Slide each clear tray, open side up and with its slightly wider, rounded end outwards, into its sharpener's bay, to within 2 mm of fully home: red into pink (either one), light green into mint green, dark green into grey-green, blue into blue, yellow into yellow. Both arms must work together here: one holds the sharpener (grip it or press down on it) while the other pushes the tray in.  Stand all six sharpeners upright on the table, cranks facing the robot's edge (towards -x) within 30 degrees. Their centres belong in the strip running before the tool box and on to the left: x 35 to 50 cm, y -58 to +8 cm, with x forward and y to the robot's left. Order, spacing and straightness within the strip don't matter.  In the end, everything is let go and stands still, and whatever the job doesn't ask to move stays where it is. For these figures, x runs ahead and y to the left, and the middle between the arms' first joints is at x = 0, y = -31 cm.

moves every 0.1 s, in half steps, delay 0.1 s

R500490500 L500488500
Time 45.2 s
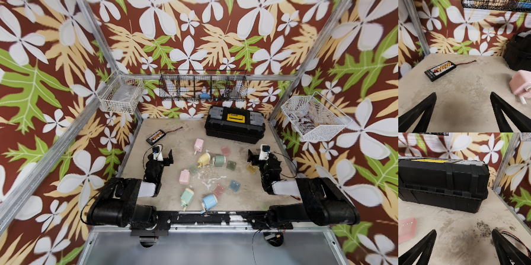C552 R592673350505524597600496496094 L443672349499521598600495502094

R500478500 L500476500
R500448500 L500444500
R500422502 L500418502500502500500
R494414494488494499500 L502414496486506499500
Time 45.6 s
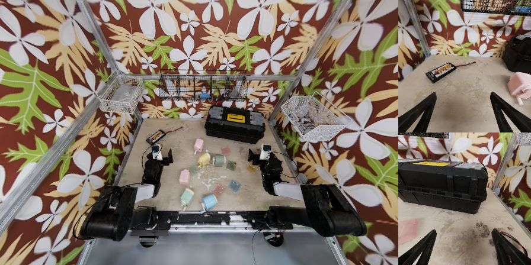C552 R592668350505523597600496495094 L443666349500519598600495501094

R491426481470488498500 L503434486470510498500
R483464459452482497500 L508478467452514497500
R478500440438478496500 L513516453440518498500
R472532420430476495500 L518540437434520499500
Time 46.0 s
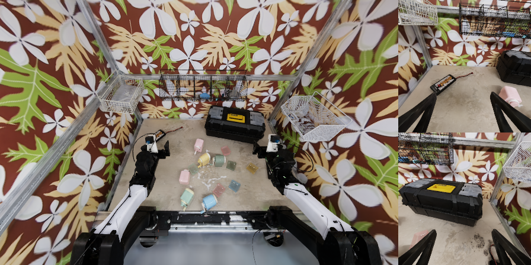C552 R591647349501523597600495500094 L443647348503520598600494498094

R466538407430476495500 L519536427438522500500
R472532418444480496500 L519528435452518501500
R470520416450482496500 L519516431458518503500
R468512412452482497500 L519508427460518505500
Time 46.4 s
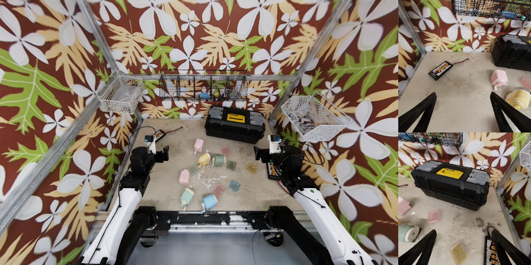C552 R588646339494546588599494510094 L445648340510543590599492492094

R466500415458482497500 L519496431464518505500
R466490411458480495500 L519486423465520508500
R470494414456480495500 L520490421463520507500
R475498424460482495500 L517496427467518508500
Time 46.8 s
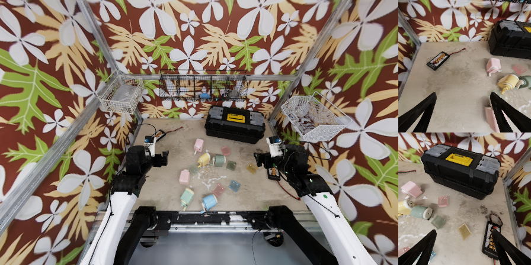C552 R582642327487563577598495520094 L447645330515558580599493486094

R481502432462484495500 L517498433467518510500
R482508441462484495500 L516500439469518510500
R484508449464486495500 L514496447473518510500
R485504459470486498500 L511496457479516509500
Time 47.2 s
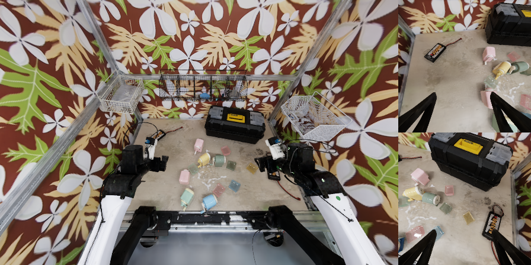C552 R580641320485573567596496526094 L449642323517567572598495481094

R488502465476488498500 L511502463477516508500
R490500471480490499500 L510502467477516508500
R490500473484490499500 L510496469479516509500
R490498475486490499500 L510494469479516509500
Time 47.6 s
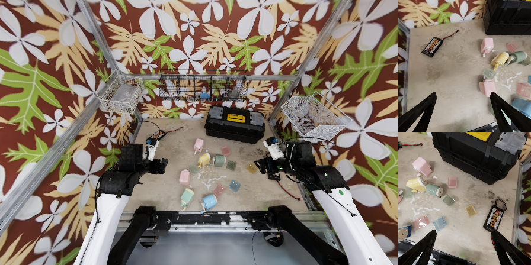C552 R579641317484580558595498530094 L449642318518574564597497476094

R491498479490492501500 L510496475483514507500
R493496485494494502500 L508498476483514509500
R493496489496494502500 L506498476483514511500
R493494491496496502500 L503496480487510509500
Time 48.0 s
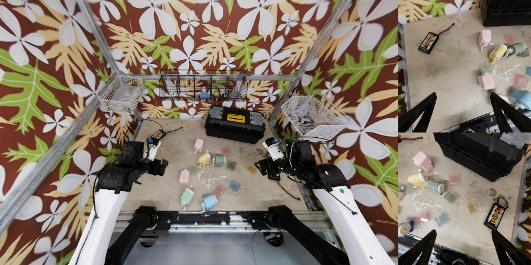C552 R579642315483582554595499532094 L450641316519580557596499471094

R492494493 L501496486494508506500
R494496494 L499498488496504504500
R496498494 L499498492
R498500496 L498496494
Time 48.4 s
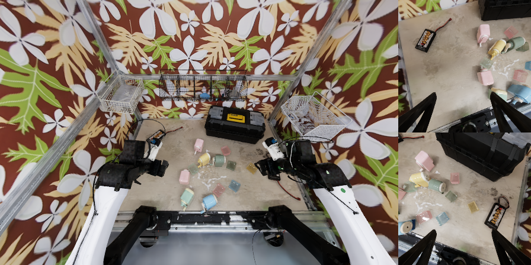C552 R578641314482583553594500533094 L451642314519583553595499468094

L498494496
L500494496
hold
hold
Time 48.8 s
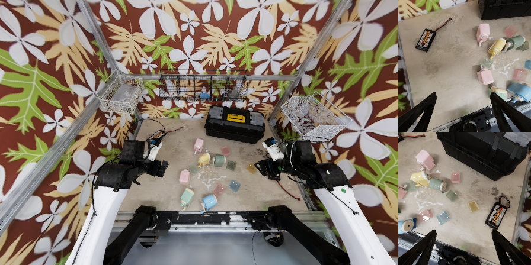C552 R578641314481583552594500533094 L451641314518583553595500467094

hold
hold
hold
R508516503504494500477 L512506507504506498480
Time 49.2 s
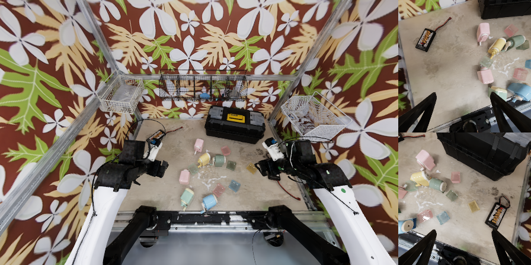C552 R578641314481583552594500533094 L451641314518583552594500467094

R514534505506488502477 L521512512506510498480
R526562506508482503487 L539522519510518495489
R530578508510476505500 L552536526513522493500
R527580512516470505500 L560538532515524491500
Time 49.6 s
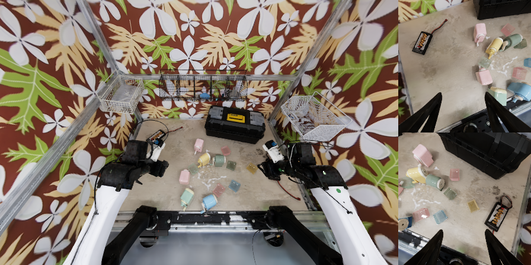C552 R583650314479583551593501536071 L455644315522582552592500460074

R511554513516470505500 L548522529515518491500
R511550515518468505500 L552518534517518489500
R517554517518468505500 L560522536519522489500
R529574514516470507500 L572534537517526487500
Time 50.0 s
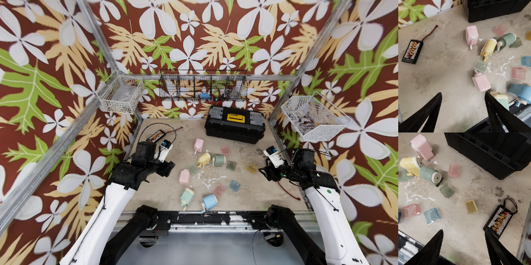C552 R586657315472580553589501545071 L461648318529579554588501452074

R519562509512474505500 L558526532515520489500
R515560509516470507500 L560524534515522487500
R519560511520466507500 L568526537517524485500
R528574508517466509500 L578534538517528483500
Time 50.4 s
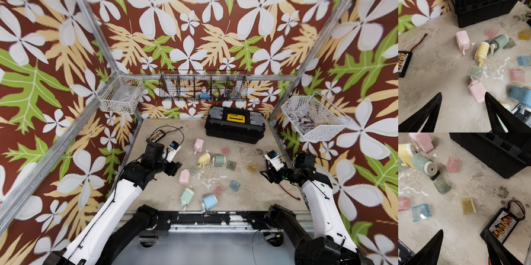C552 R592668316465578552584502554071 L470653322537575554582501443074

R520562507518468507500 L581540540517530483500
R508548505516470507500 L583540540519530481500
R502532502518476505500 L581540540521530479500
R496516500514484505500 L576538535521530479500
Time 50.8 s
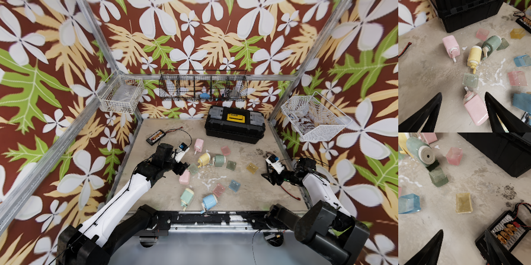C552 R597678317456574550577502564071 L481662327548571551573499432074

R492512495508490507500 L566530533519526479500
R487508491503494508500 L558522526519524481500
R487510489499498508500 L549514521517520483500
R487510487497500510500 L541512515515518485500
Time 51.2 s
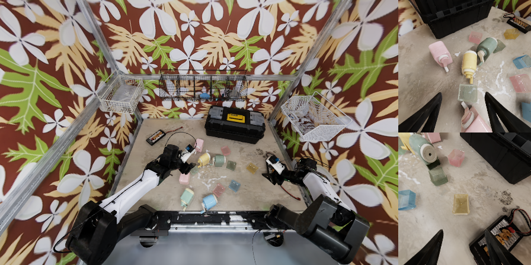C552 R598679319454572552573496569071 L490670332558565549565499424074

R487510487495500510500 L531510510511514487500
R489508489495500510500 L526512504509514489500
R491506491495500508500 L524512502507512490500
R493504491498502506500 L522516500505512492500
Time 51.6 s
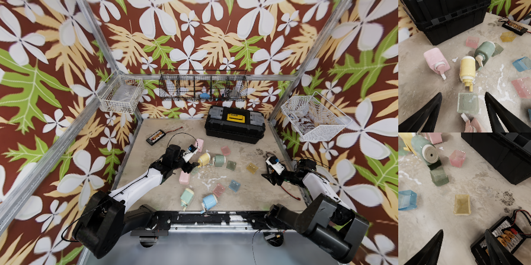C552 R597680318453571552573498569071 L493671334563561549561500421074

R496502494 L520516497503512492500
L518518497503512492500
L516516495503510492500
L513514493502508494500
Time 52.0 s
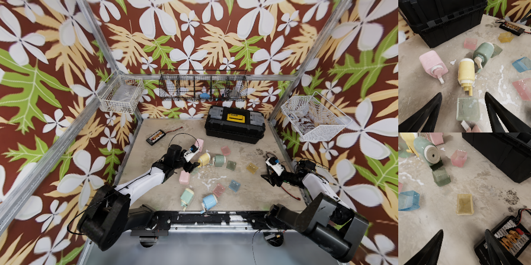C552 R597680317451571551573500568071 L495673335565559547559500419074

L509510493502506494500
L507508490500506496500
L505508490500504496500
L505510490
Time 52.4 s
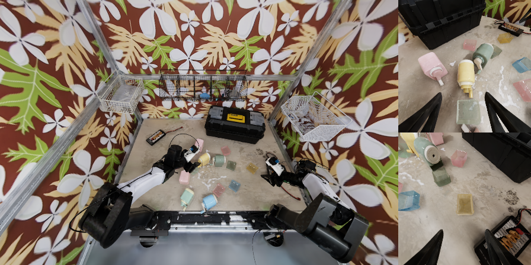C552 R597680317451571552573500568071 L496673335566558548558501418074

L505510490
L505508492
L502504494
hold
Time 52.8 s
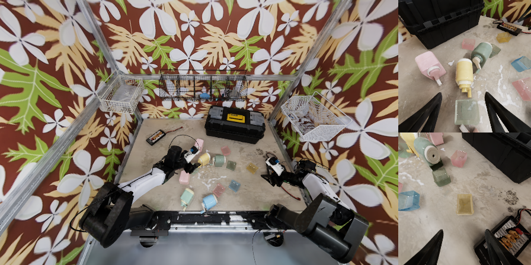C552 R597680317451571552573500568071 L496674334568557547557500418074

hold
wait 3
R498506506 L504506504
R495512510 L510512507
R487532519500498498500 L523530516
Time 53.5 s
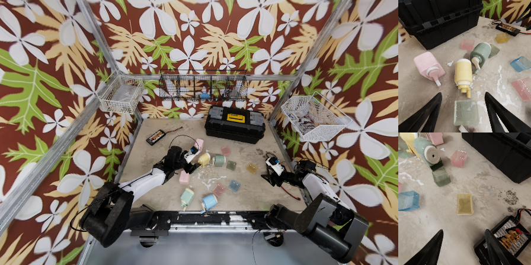C552 R597680318452570552573500568071 L497675334568557546556500417074

R478550527 L532542524
R481548521 L522530524
R488546523 L520520529504496498500
R494542528500504494500 L520506535508494497500
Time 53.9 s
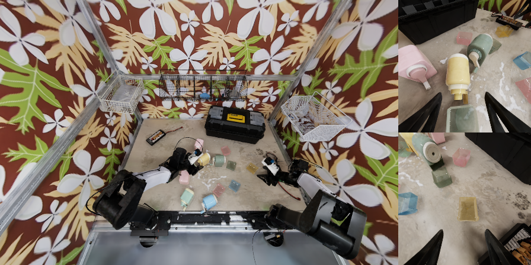C552 R593685320449570551572502569071 L501683335569559542554498416074

R490546525 L524512534506494498500
R492540522498502494500 L520506531506494498500
R499534520498504494500 L518496533508494499500
R499530518498504494500 L516494535508494497500
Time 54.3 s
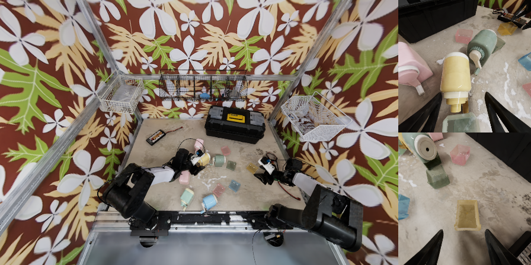C552 R590690323449570551572502570071 L504687336569559542554497416074

R497530514498504494500 L514496531506494498500
R497530510498504494500 L512500529504494498500
R497528510498502494500 L510498527504494498500
R499528510498502496500 L512498527504494498500
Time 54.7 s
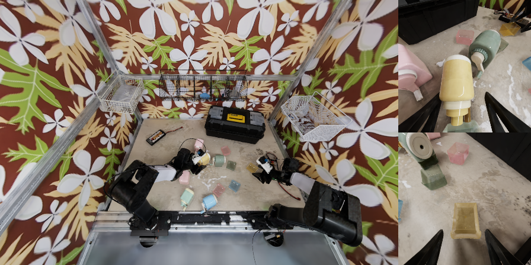C552 R589692325450570551572501569071 L505689338569559542554498416074

R497528510 L510498525504494498500
R500524506498502494500 L508494523506494498500
R500518502498502494500 L505492520506494500500
R502514500498502494500 L505490520504494500500
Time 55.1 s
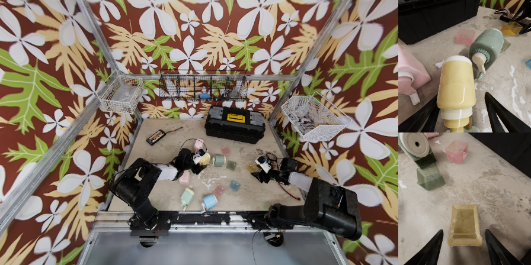C552 R589694326449569551572501569071 L506690338569558543554498416074

R502514498496502494500 L503492518504494500500
R500514498496502496500 L503492518504494500500
R500514498496500496500 L501492518
R500512498 L501494514
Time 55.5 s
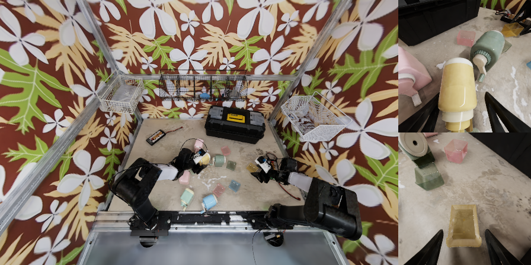C552 R589695326450570552573501569071 L507689339569558544555499416074

R502510498 L499496510
R500506498 L500500504
hold
hold
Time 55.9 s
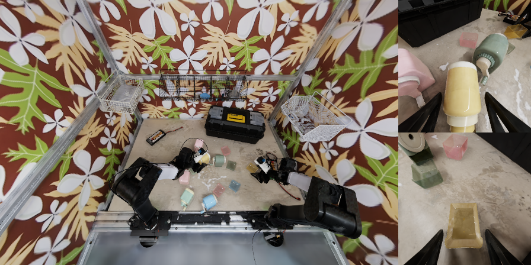C552 R589696326451571551573501569071 L507689341568557546556500417074

hold
hold
R500500500500500500460 L500500500500502500460
R500500500500500500460 L500500500500502500460
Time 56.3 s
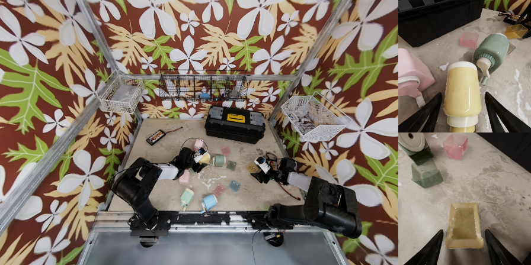C552 R589696326451571551573501569051 L507689341568557546556500417055

R500500500500500500460 L500500500500502500460
R500500500500500500460 L500500498498502500460
R500500500500500500460 L500500498498502500460
R500500500500500500460 L500500498498502500460
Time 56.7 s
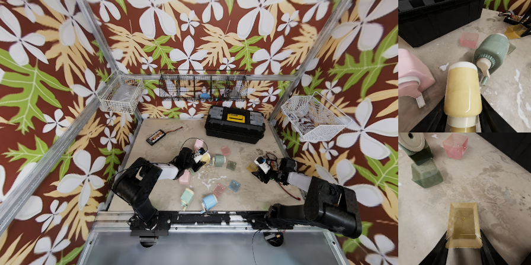C552 R589696326451571551573501569047 L507689341568557546556500417046

hold
hold
hold
hold
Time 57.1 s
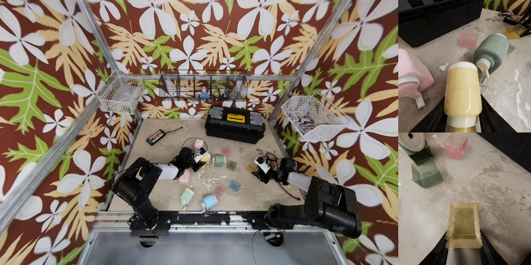C552 R589696326451571551573501569047 L507689341568557545556500417046

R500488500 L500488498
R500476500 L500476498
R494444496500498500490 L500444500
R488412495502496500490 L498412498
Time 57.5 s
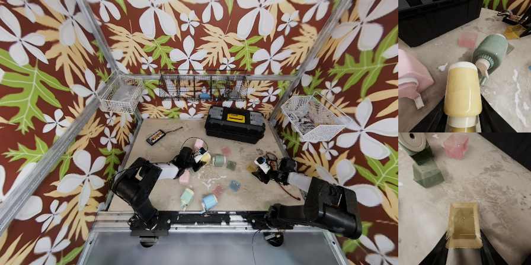C552 R589695325451572550573502569047 L507688341568559544555498417046

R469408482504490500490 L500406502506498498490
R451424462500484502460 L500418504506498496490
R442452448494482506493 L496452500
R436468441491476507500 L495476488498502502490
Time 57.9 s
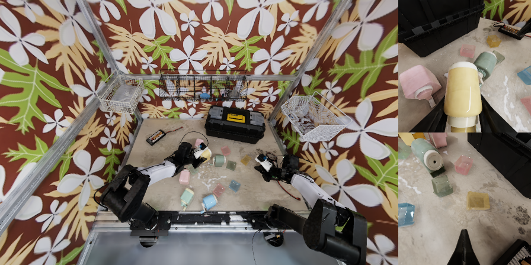C552 R584683323450570551569497573000 L508676341569557545555500417046

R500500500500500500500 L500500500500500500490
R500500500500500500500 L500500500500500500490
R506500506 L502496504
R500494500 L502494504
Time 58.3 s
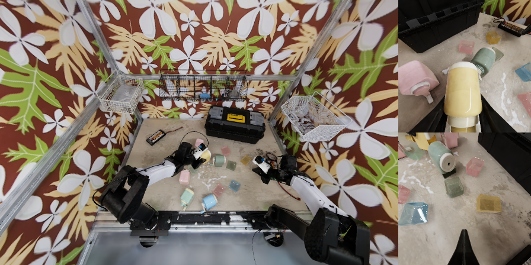C552 R580682320447571546565500576000 L507678340567560543555497417046

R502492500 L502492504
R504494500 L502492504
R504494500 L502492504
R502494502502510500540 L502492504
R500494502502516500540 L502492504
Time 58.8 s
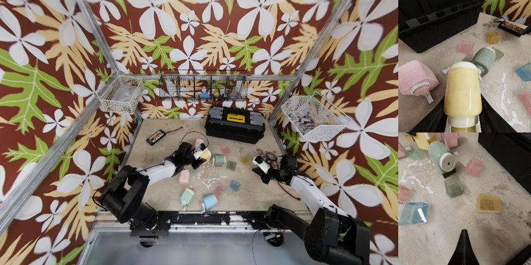C552 R580682320447571547565499576007 L507678340567560543555497417046

R500496506502532500540 L502494504
R499496510500542500531 L502494504
R499496518500552502524 L502494504
R504494524500560502509 L500494504
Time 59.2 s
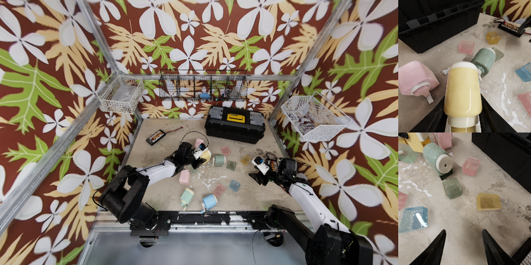C552 R578682319455571554575498566070 L507677340568560543555498416046

R506494530500564502500 L500496502
R508492535502568502500
R509488539502570502500
R513486539504574502500
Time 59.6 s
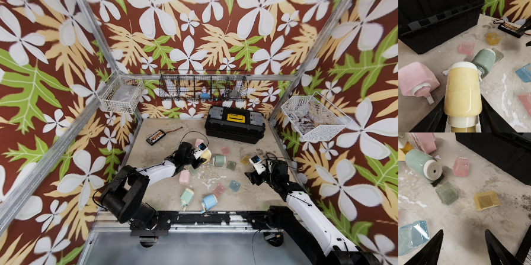C552 R575682320466572560587499549071 L507677340568559543555498416046

R515484541506576500500
R515482541510576501500
R515478543512576501500
R517470547514576501500
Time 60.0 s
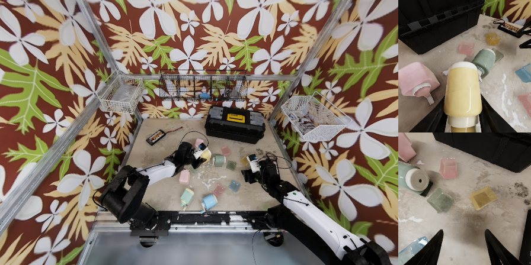C552 R573684322484575565597499525071 L507677340568559543555498416046

R512458553518576503500
R508456553520576503500
R507458547520574503500
R507464539518574501500
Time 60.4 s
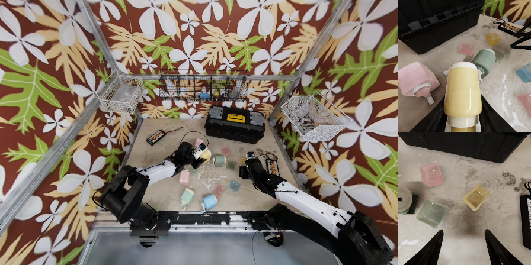C552 R571684326505576565600497496071 L507677340568559543555498417046

R510470533516572501500
R512474527514568499500
R517476519514554499500
R515478515512554497500
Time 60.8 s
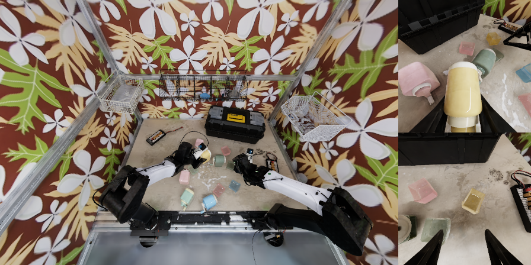C552 R569682330523574563594499467071 L507677340568559544555498417046

R513478513512556497500
R509480515510560495500
R513482511510562495500
R520482503509554493500
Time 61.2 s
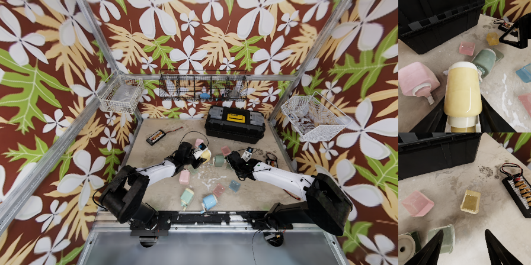C552 R568681333537574556584500445071 L507677340568559544555498417046

R520482499509546491500
R522484496507530490500
R520484497507520488500
R518484499507510488500
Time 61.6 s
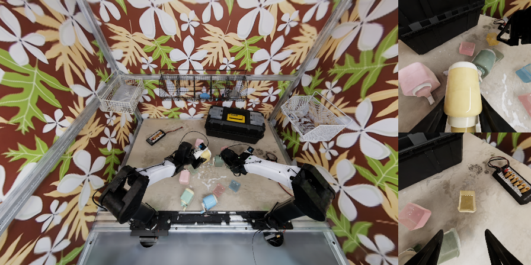C552 R568681333546574549571502430071 L507677340568559544555498417046

R514484505507506488500
R512484507507504490500
R510484507505502490500
R508486507505502490500
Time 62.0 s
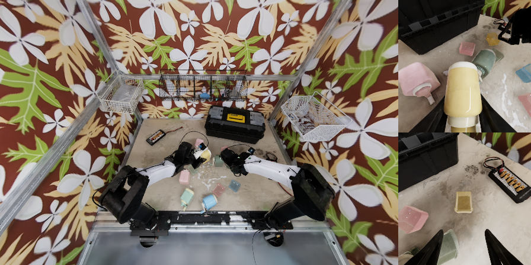C552 R569680332549573548569502427071 L507677340568559544555498417046

R506492504503500492500
R504496502
hold
hold
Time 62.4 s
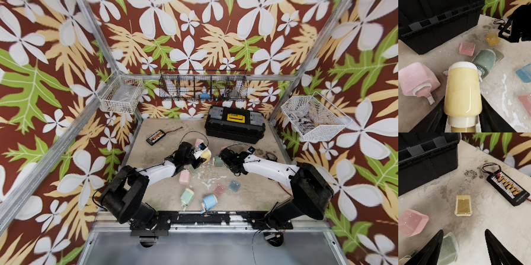C552 R570679333552570549568500427071 L507677340568559544555498417046

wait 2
R502510504
R505518508
R515540521
R522560528
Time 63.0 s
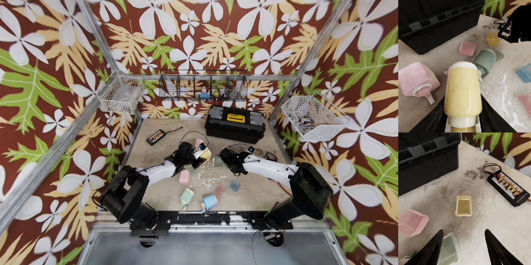C552 R570680334552570549569500427071 L507677340568559544555498417046

R522554524
R518548525500498504500
R512540527502496506500
R516542525500498506500
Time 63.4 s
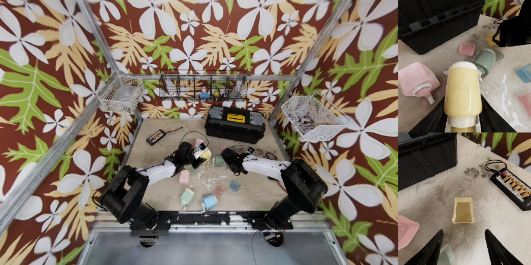C552 R574687338553570549569499427071 L507677340568559544555498417046

R513540519
R509536517500498506500
R505532512500496506500
R507532509498498506500
